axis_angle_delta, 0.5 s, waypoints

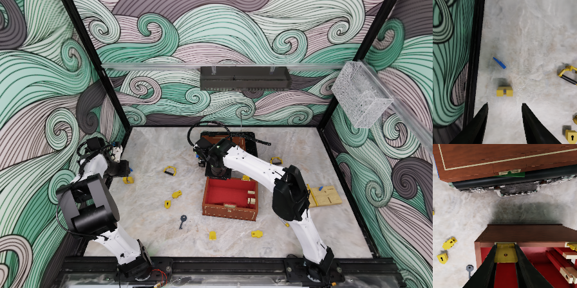R 334 35 114, 28 -2 -96, -12 -99 -2, 28. L 361 462 103, 42 4 -91, 9 -100 0, 53. Camera -139 40 871, 65 1 -76, 0 -100 0

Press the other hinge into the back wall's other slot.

right position: -0.4 0.1 1.0; rotation: -0.84 -0.23 0.50 0.7; gripper: 4.4
left position: 0.0 0.0 -0.8; rotation: -0.03 0.06 1.00 0.4; gripper: 6.0
